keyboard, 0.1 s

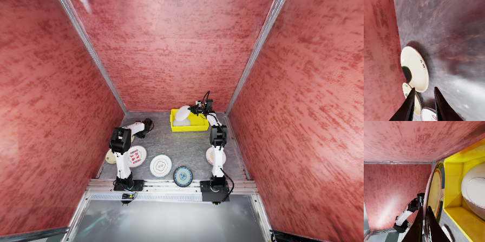R 72 704 710, -94 16 29, 17 99 0, 6. L -415 862 527, -71 70 14, 70 72 -4, 33. Camera 924, 1 78 63, 100 -1 0

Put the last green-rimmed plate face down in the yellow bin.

R> x6
